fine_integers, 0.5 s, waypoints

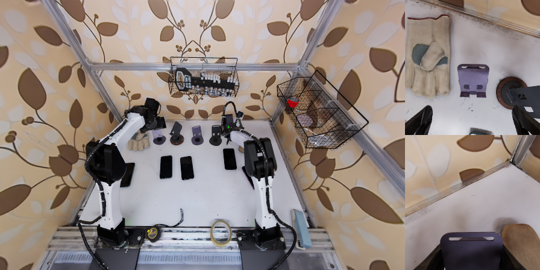R 592 -274 85, 69 -48 -54, -56 -83 1, 57. L 527 236 159, 48 18 -86, 32 -95 -2, 92. Camera -59 -56 801, 64 1 -77, 1 -100 0
59237,-27439,8522,24223,-7381,13140,5694,52713,23636,15852,-28962,-4722,-7938,9239

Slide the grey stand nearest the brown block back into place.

59305,-27494,8455,24192,-7395,13155,7560,52706,23621,15843,-28973,-4708,-7930,9320
